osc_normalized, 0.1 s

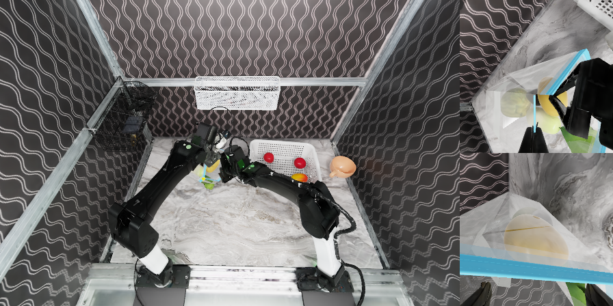R 422 110 169, 56 58 -59, -59 -22 -78, 82. L 415 138 275, 67 -7 -73, -58 -67 -47, 1. Camera -97 38 884, 64 2 -77, 2 -100 -1

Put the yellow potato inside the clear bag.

[-0.038, -0.041, 0.044, 0.000, 0.000, 0.000, -0.76, 0.003, 0.003, 0.002, 0.000, 0.000, 0.000, 1.00]
